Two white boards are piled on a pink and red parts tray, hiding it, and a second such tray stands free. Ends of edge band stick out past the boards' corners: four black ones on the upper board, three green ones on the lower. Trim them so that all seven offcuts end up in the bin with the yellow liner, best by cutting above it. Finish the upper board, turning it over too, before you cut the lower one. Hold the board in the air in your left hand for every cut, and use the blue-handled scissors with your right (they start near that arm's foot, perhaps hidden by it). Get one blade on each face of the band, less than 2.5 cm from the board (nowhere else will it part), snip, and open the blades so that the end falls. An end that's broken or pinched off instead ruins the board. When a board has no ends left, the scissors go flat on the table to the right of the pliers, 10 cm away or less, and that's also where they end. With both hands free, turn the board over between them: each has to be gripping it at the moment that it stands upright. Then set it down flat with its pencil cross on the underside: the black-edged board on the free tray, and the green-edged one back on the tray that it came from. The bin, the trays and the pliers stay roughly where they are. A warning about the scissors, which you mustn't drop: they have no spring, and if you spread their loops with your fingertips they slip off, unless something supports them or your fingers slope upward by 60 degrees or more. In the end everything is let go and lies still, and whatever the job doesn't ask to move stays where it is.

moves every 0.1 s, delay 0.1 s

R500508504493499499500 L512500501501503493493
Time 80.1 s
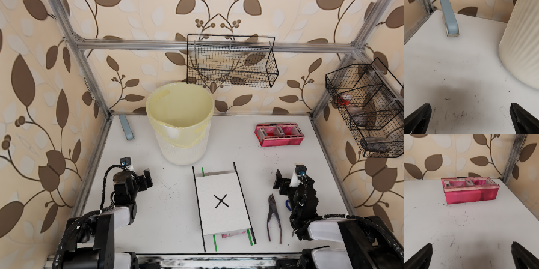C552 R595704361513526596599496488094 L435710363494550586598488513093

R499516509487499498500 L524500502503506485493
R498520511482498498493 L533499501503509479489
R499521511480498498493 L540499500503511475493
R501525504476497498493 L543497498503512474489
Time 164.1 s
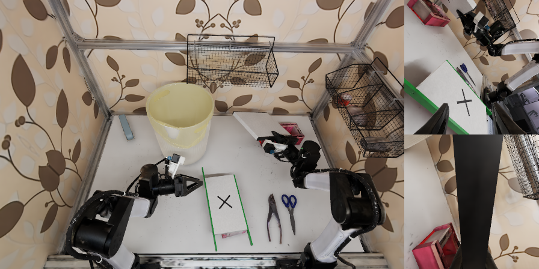C552 R580688399458513590531409528016 L502692343598510519519418447051

R529471521522513486490 L502529485481498498500
R532474521522513485490 L501530483480498498500
R534474521522514484490 L501527482480497498500
R531471520522512485490 L501524482482498499500
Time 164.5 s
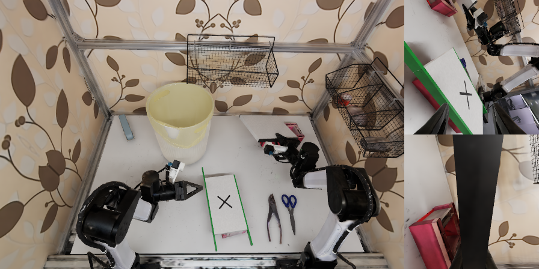C552 R588697403470518594521405525016 L502700339598511519517408464051

R531474519521512484490 L501523481481498499500
R532473519521512484490 L500522481481497499500
R531473519520512484490 L500524479480497499500
R526477516519510488490 L500521481482498499500
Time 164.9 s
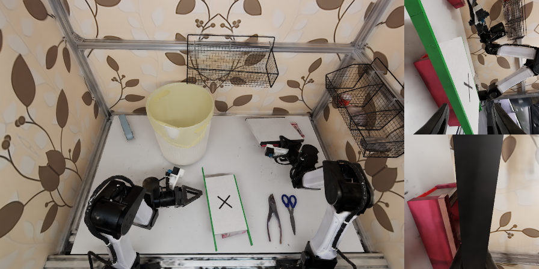C552 R594703405480520596510403523016 L503704336598511519515403479051

R521480512518508491490 L500516484486498499500
R516481510517506494490 L499513486489498500500
R515481509515505496490 L499512486490499500500
R514482508514505497490 L500512487491499501500
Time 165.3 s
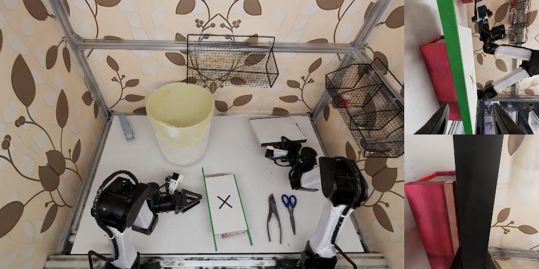C552 R598707407485516597503401517016 L502707333597511519513401492051

R514484508512505497490 L500513487492499501500
R514486507511505497490 L500513487492499501500
R514488507510505497490 L499514487492499501500
R514490506509506498490 L499513488493499501500
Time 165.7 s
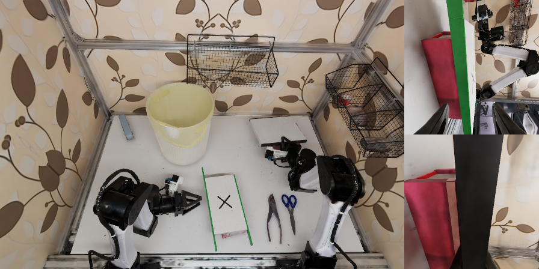C552 R598707407485514598501401514016 L502708331597511519512401497051

R514491506508506498490 L500512488493500502500
R514490505508506498490 L500510489494500502500
R514490505507505498490 L500510490495500502500
R514489505507505498490 L500510490496500502500
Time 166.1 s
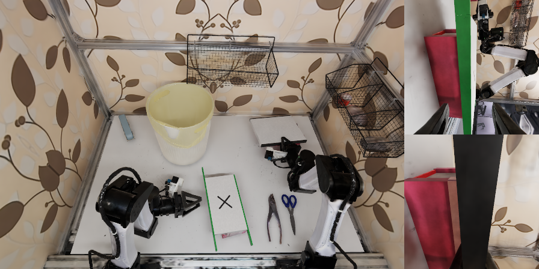C552 R598708408486512598501401512016 L502709331597511519512401500051

R514489505506505499490 L500510490496500502500
R514489505506505499490 L500510490496500502500
R514489505506505499490 L500509492497500502500
R512489504506505499490 L499506496
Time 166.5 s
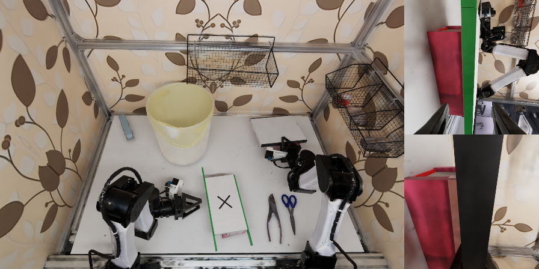C552 R599708408486511598500401511016 L502710329597513519513401502051

R509489503505504499490 L499502499
R504488502505502499490
R500489502505501499490
R497488502505499500490
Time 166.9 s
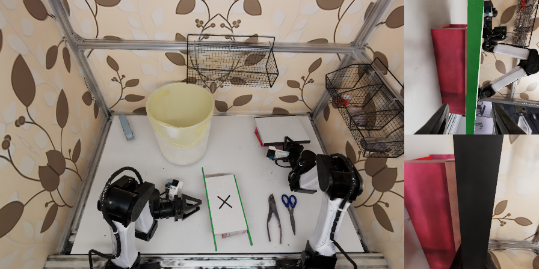C552 R603709408492510599500401510016 L502711328597514519513401503051

R495489502504498500490
R494489502504497500490
R494489502504497500490
R494489501504497500490
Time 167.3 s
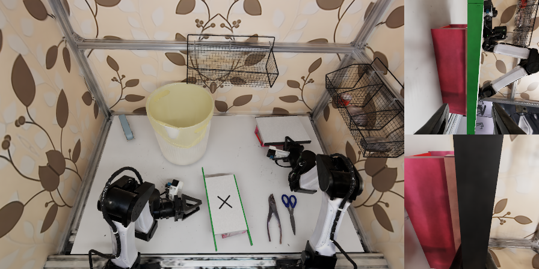C552 R603708409493510599500401510016 L502711328597514519513401503051

R495491501503498500490
R496492500503498500490
R497494500
R498496500
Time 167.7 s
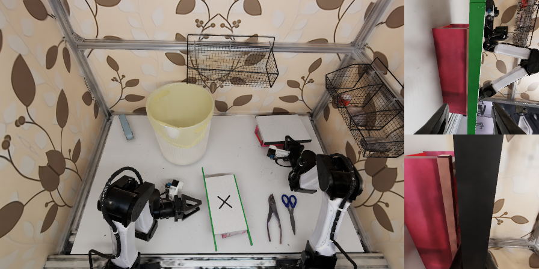C552 R603707409492508599500400508016 L502712328597514519514401503051

R499497500
hold
hold
hold
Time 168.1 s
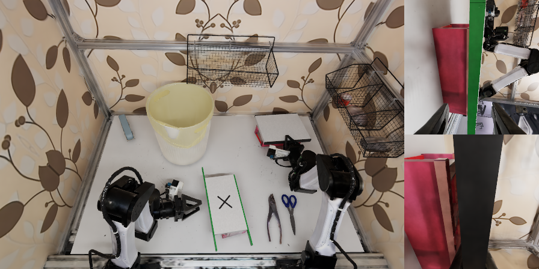C552 R603706409491506599500400506016 L502712328597514519514401503051

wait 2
R500499500502501500490
R500503500
R501506500
R500511500
R500515500
R500516499
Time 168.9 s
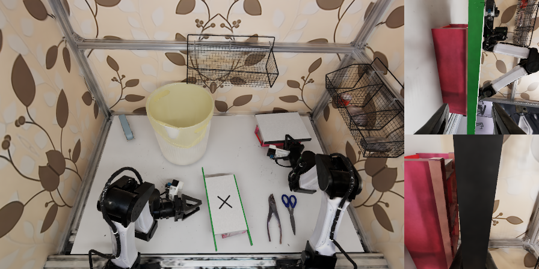C552 R603706409491504600499400504016 L502712328597514519514401503051

R500514499
R500510499
R500506500501500500514
R500503500502500500507
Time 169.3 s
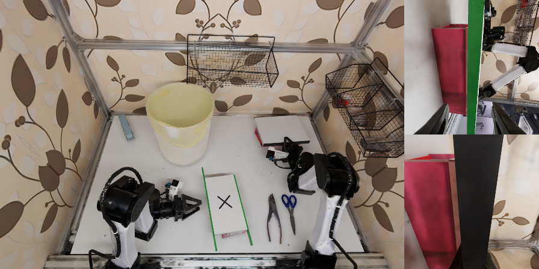C552 R603709409491506599500400506016 L502711328597514519514401503051

R500504499501500500519
R500514497497500501510
R500524496493500501520
R500527496492500501513
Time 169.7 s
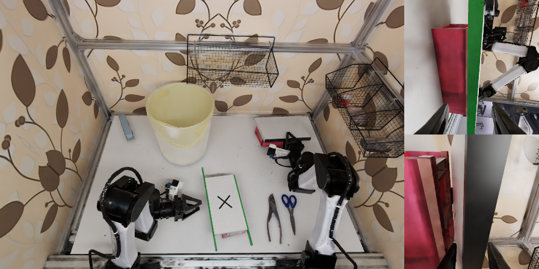C552 R603703410491497600499400497039 L502711328597514519514401503051

R500528496491500501507
R499527496491500501500
R499522496492500501500
R499518497493500501500
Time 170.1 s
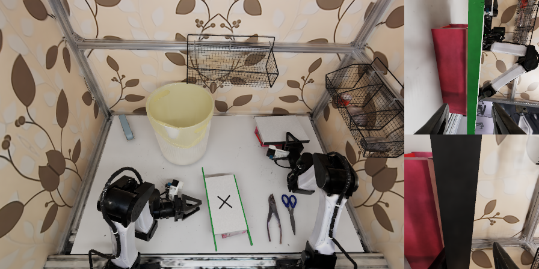C552 R603706410491499600499400499048 L502711328597514519514401503051

R500516497494500501500
R500514498494500501500
R500512498495500501500
R500511499496500501500
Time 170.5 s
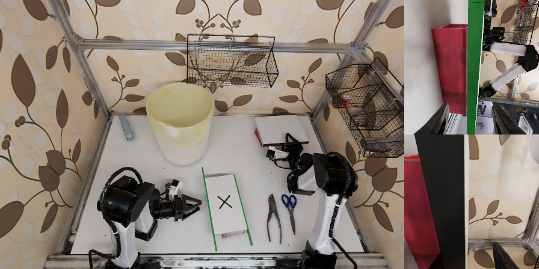C552 R603707409491501600499400501049 L502711328597514519514401503051

R500509499496500501500
R500507500497500501500
R500506500
R500503500
